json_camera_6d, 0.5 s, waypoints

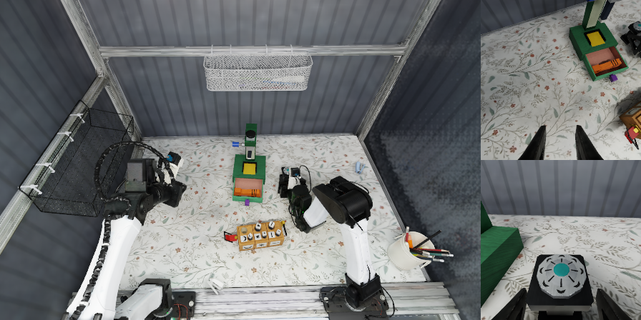R 210 75 1017, -7 -64 76, 100 -6 4, 68. L -198 86 755, 29 -6 96, 92 30 -26, 28. Camera 880, -1 -63 -77
{"right": {"position": [0.210, 0.075, 1.017], "rotation": [-0.022, -0.765, -0.643, 0.997, -0.064, 0.042], "gripper": 0.068}, "left": {"position": [-0.198, 0.086, 0.755], "rotation": [0.269, -0.953, -0.142, 0.919, 0.298, -0.258], "gripper": 0.028}}

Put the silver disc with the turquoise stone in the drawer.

{"right": {"position": [0.207, 0.069, 0.997], "rotation": [-0.009, -0.744, -0.668, 0.997, -0.057, 0.050], "gripper": 0.068}, "left": {"position": [-0.198, 0.086, 0.755], "rotation": [0.268, -0.953, -0.144, 0.919, 0.297, -0.257], "gripper": 0.028}}
